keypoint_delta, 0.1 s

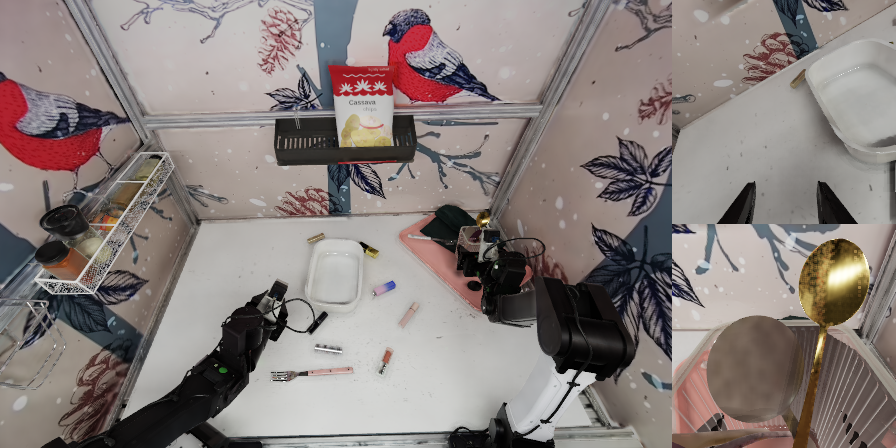R 395 695 564, 0 23 97, 100 -1 1, 68. L -170 663 384, 13 35 93, 87 41 -27, 39. Camera 817, -1 72 70, 100 2 0

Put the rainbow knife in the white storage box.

R502480472488510485450500506 L522485491499521488516514496
